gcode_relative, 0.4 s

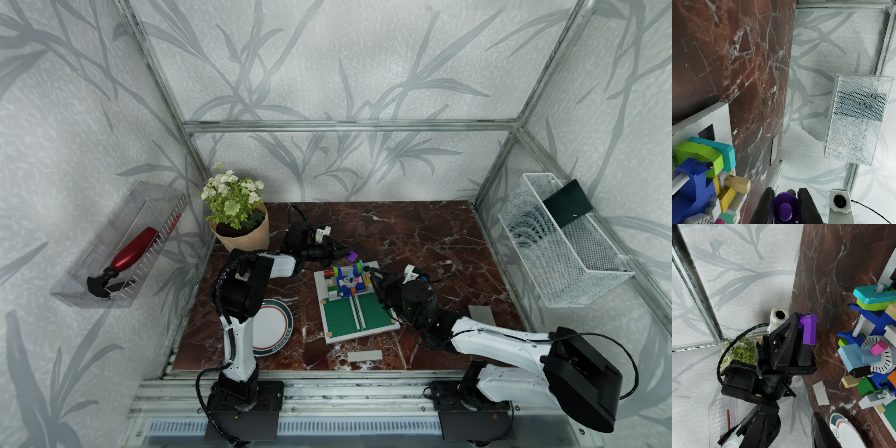R 279 -51 187, 80 53 -27, -25 -10 -96, 28. L 406 19 128, 21 -95 -25, 11 -23 97, 15. Camera -125 54 902, 64 0 -77, 0 -100 -1

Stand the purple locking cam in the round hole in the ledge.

T1 G91 G1 X17.1 Y24.8 Z-35.7 A-2.5 B1.9 C0.3 S27.6
T2 G91 G1 X-20.5 Y3.5 Z-6.8 A-2.9 B5.9 C0.9 S0.0
